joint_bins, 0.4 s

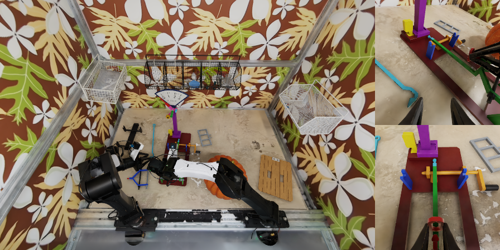R joints 71 138 112 -49 48 70, 289 137 72, 75 -9 -65, -12 -99 0, 18. L joints 28 94 36 -19 65 60, 292 289 77, 50 -76 -42, -73 -63 26, 35. Camera -118 66 881, 63 0 -78, 0 -100 0

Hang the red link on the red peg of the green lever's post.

130 125 123 132 130 125 0 128 128 128 127 128 128 100
